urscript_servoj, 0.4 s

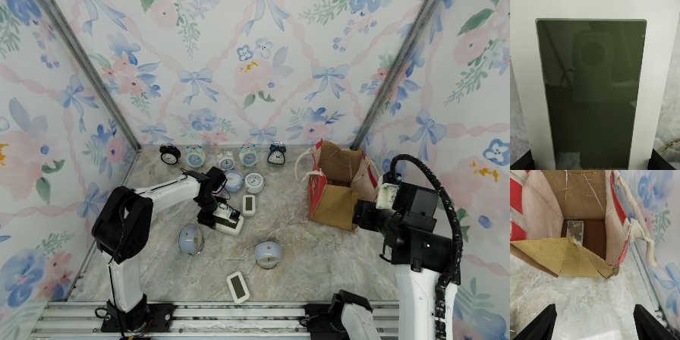R joints -19 49 65 -61 -3 -3, 230 -374 272, 67 -18 -72, -25 -97 1, 72. L joints -29 116 81 -53 9 81, 321 101 25, -6 -16 -99, -94 34 0, 69. Camera -46 -48 796, 63 0 -78, 0 -100 0
servoj([-0.3243, 0.8637, 1.1303, -1.0688, -0.0505, -0.0594]) # right
rq_move(56) # right
servoj([-0.4990, 2.0332, 1.4222, -0.9236, 0.1630, 1.4191]) # left
rq_move(64) # left

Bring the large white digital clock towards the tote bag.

servoj([-0.5005, 2.0391, 1.4157, -0.9165, 0.1610, 1.4181]) # left
rq_move(0) # left
